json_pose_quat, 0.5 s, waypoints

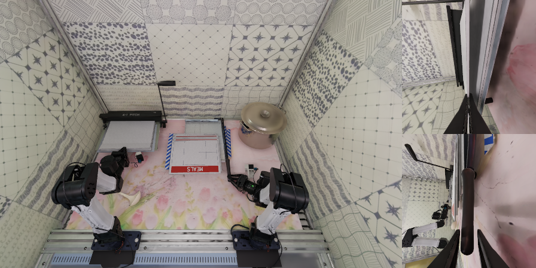R 274 -220 43, 55 79 -27, 0 -32 -95, 32. L 418 363 98, 98 9 -20, -20 3 -98, 2. Camera -121 -52 888, 64 -1 -77, 0 -100 1
{"right": {"position": [0.274, -0.220, 0.043], "rotation": [0.560, -0.777, 0.170, -0.231], "gripper": 0.032}, "left": {"position": [0.418, 0.363, 0.098], "rotation": [0.477, -0.558, 0.535, -0.418], "gripper": 0.002}}

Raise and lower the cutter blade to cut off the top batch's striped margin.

{"right": {"rotation": [0.561, -0.777, 0.170, -0.231], "gripper": 0.031}, "left": {"position": [0.416, 0.360, 0.095], "rotation": [0.470, -0.561, 0.532, -0.427], "gripper": 0.000}}
